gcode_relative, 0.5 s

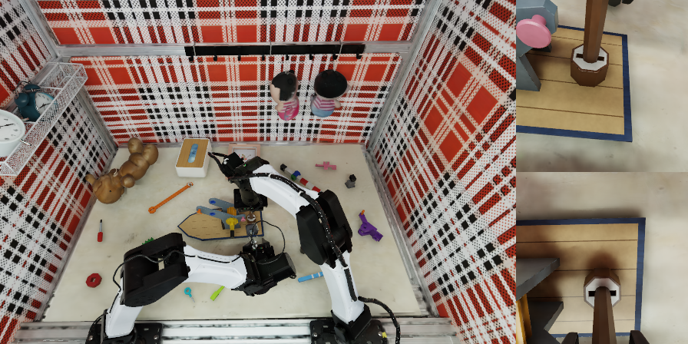R 359 -43 102, 19 0 -98, 6 -100 1, 30. L 258 -62 48, 85 3 -52, 11 -98 14, 33. Camera -133 -64 879, 64 0 -77, -1 -100 -1

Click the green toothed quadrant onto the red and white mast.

T1 G91 G1 X-0.7 Y-0.9 Z0.2 A0.0 B0.0 C0.0 S31.4
T2 G91 G1 X0.0 Y0.0 Z0.0 A0.0 B0.0 C0.0 S33.0
